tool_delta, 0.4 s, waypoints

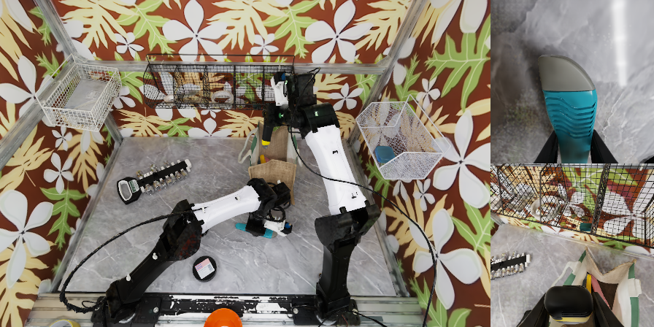R 82 505 609, -35 58 74, 94 14 32, 38. L 44 848 371, -4 100 -3, -29 -4 -96, 28. Camera 886, 0 78 63, 100 0 0

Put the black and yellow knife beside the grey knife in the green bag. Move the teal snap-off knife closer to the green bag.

R509500490500504499462 L513494503505501502472
